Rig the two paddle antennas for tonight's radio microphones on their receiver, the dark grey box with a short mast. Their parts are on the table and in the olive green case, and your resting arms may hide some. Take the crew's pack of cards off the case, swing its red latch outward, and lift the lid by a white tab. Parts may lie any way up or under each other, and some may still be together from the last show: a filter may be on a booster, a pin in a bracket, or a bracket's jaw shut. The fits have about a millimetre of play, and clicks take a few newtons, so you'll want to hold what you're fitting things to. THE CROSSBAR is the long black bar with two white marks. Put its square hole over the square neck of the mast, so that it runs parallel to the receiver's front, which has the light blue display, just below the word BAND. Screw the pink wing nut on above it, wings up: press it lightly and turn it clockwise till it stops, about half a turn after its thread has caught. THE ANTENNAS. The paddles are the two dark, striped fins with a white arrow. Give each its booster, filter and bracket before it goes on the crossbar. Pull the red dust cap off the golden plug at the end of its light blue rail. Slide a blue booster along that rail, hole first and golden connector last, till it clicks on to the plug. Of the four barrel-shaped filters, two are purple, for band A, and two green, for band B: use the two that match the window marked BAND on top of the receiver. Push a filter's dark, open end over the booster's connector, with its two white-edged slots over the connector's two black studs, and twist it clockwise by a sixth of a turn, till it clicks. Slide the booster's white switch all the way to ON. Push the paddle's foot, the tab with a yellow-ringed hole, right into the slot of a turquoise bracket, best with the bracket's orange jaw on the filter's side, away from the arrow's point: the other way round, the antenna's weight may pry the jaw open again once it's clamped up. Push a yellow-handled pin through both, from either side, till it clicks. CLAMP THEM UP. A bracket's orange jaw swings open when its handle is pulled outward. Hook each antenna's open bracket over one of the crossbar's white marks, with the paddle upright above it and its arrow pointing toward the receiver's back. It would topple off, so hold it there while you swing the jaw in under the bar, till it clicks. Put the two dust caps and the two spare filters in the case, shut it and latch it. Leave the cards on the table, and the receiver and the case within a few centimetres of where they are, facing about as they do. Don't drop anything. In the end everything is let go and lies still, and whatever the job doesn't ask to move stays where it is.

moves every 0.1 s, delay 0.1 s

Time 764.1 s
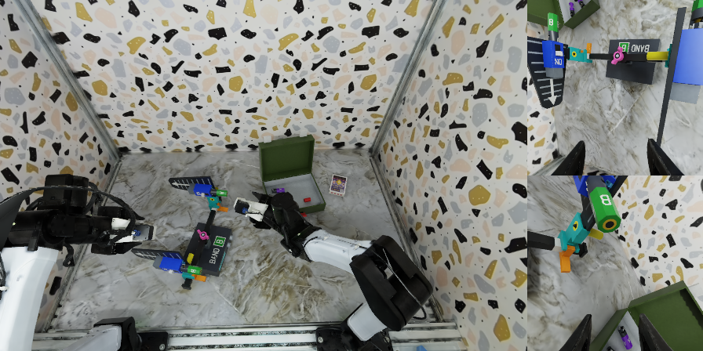C551 R492678375443534575542434562043 L424652332538582542494547412053

R513492531490516510500
R512493530490515510500
R512494532489515511500
R511493530491514510500
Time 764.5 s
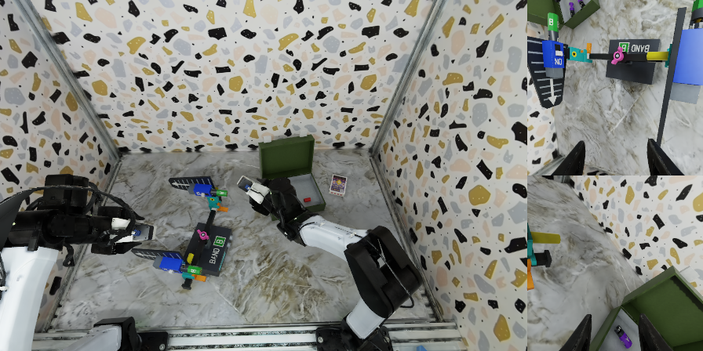C551 R494674386451535579559446560043 L424652332538582542495547412053

R513490534491515511500
R513491535490516512500
R512493530491513510500
R514493532491515511500
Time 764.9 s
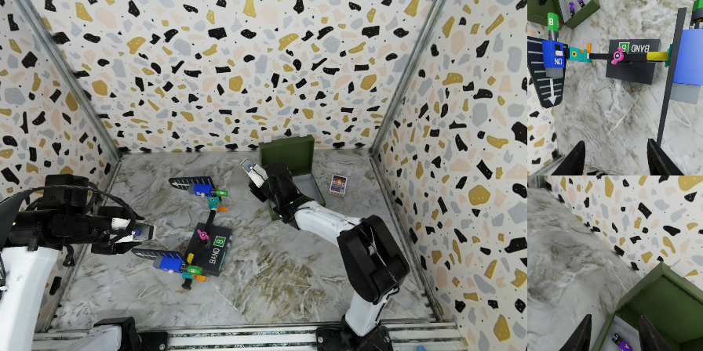C551 R496671397457537582572459556043 L424652332538582542495547412053

R517494533490516512500
R514494528492514509500
R517494530492515511500
R519495531491516512500
